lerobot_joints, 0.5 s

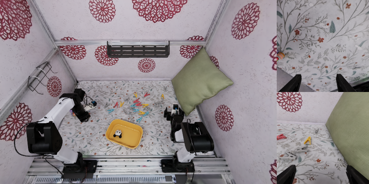R joints 0 92 11 68 8 -3, 360 -326 96, 97 -13 -21, -12 -99 8, 87. L joints 1 92 72 -69 -5 45, 286 325 115, 5 8 -100, -70 -71 -9, 61. Camera -127 -61 883, 64 0 -77, -1 -100 0
{"right_j1.pos": 0.2, "right_j2.pos": 91.9, "right_j3.pos": 10.7, "right_j4.pos": 68.2, "right_j5.pos": 7.9, "right_j6.pos": -2.6, "right_grip.pos": 100, "left_j1.pos": 1.2, "left_j2.pos": 91.6, "left_j3.pos": 72.1, "left_j4.pos": -68.5, "left_j5.pos": -4.9, "left_j6.pos": 45.1, "left_grip.pos": 70}

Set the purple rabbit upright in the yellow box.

{"right_j1.pos": 0.2, "right_j2.pos": 91.9, "right_j3.pos": 10.7, "right_j4.pos": 68.2, "right_j5.pos": 7.9, "right_j6.pos": -2.6, "right_grip.pos": 100, "left_j1.pos": 14.0, "left_j2.pos": 103.7, "left_j3.pos": 87.8, "left_j4.pos": -73.7, "left_j5.pos": -2.4, "left_j6.pos": 74.9, "left_grip.pos": 70}
